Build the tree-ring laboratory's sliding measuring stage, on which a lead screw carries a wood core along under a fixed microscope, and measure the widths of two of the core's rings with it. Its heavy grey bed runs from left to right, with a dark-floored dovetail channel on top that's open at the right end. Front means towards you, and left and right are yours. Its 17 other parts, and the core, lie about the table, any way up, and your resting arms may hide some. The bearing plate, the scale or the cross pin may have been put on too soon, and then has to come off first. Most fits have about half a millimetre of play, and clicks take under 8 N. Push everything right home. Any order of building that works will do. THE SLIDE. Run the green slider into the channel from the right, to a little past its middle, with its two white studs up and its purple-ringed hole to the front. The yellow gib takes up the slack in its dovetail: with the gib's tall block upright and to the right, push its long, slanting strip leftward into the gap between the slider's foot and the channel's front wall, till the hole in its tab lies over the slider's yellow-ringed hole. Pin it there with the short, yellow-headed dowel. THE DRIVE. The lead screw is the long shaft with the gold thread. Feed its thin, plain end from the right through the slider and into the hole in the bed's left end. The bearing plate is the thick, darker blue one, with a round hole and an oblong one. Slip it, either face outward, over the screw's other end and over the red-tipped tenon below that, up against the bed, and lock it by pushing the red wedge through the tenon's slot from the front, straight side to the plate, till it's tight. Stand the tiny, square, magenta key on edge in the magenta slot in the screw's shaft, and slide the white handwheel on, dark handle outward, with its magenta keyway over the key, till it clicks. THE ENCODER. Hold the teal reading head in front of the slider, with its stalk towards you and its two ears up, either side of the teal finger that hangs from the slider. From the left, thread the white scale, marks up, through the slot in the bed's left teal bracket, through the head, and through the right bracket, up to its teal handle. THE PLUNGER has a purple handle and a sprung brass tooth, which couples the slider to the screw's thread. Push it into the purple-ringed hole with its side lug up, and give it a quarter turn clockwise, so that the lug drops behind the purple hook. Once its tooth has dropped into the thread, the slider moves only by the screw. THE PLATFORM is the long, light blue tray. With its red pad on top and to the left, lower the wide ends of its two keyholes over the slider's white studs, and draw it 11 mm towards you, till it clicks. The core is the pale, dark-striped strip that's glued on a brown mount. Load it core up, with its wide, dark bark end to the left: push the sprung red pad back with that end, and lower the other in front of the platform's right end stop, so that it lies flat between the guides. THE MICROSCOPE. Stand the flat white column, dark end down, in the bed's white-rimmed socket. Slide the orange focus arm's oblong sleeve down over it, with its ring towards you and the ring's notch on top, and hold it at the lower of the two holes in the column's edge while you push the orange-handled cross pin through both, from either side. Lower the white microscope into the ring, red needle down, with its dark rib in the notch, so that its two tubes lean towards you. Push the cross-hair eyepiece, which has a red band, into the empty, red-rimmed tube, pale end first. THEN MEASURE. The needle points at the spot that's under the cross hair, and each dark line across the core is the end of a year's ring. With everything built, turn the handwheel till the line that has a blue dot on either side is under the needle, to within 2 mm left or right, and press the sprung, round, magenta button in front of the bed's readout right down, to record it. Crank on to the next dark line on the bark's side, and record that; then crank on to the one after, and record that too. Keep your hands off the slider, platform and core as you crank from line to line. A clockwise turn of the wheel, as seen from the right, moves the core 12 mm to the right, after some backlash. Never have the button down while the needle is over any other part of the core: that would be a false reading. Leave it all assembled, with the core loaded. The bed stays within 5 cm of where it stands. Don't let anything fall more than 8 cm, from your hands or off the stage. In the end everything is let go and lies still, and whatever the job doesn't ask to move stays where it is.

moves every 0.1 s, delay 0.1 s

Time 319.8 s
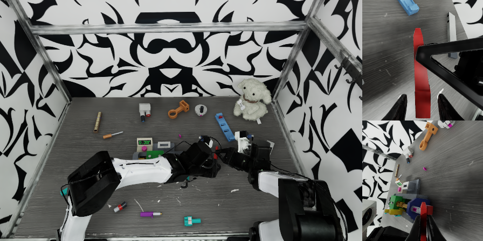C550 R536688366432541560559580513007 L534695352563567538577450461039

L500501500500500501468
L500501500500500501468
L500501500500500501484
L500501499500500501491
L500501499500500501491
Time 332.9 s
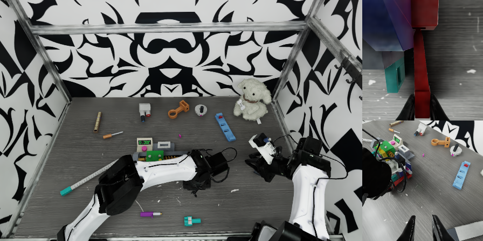C550 R560667346441559555567498574021 L515712341499597523600500504016

L500500509
L500500508
L500500509
L500500509
L500500508
L500500508
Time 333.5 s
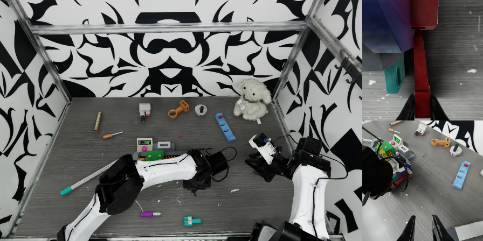C550 R560667346441559555567498574021 L515712341499598521600500503016

L500500508
L499500507
L499500507
L499500507
L500500507
L500500507
L499500507
L499500506
L500500506
L500500506
L499500507
L500500503
L501500500
L502501497
L502501496
L502501494
L502501491
L502501488
L502501489
L501499489
L501498489
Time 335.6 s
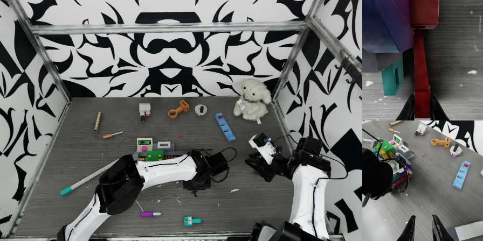C550 R560667346441559555567498574021 L515712341500598522600499504016

L501498489
L501498489
L501498489
L500498489
L500497490
L500496491
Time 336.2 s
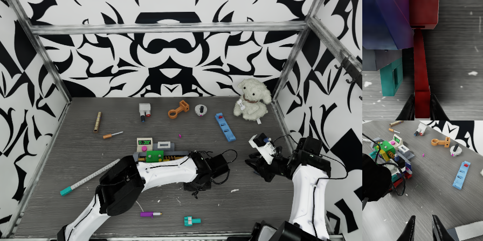C550 R560667346441559555567498574021 L515713341499597525600500505016

L500495492
L500495492497501499490
L500495493498501499490
L500495493498501499490
L501495495
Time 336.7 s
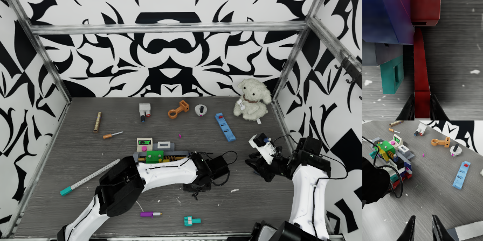C550 R560667346441559555567498574021 L515713340499597526600500505016

L501497496
L500500497
hold
hold
hold
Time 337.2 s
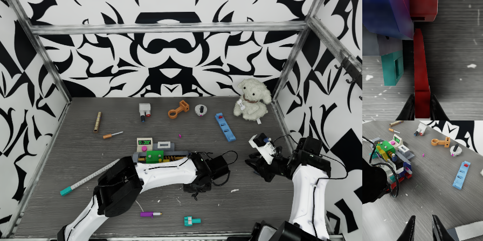C550 R560667346441559555567498574021 L515712339500597524600499504016

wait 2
L499500504
L499500507500499500490
L499499508
L500499507
L500499507
L501499507
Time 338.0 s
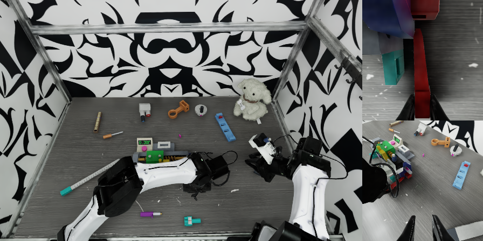C550 R560667346441559555567498574021 L515712338499597523600500504016

L501499507
L501499507
L501499507
L501499507
L501500505
L501501503
L500502500
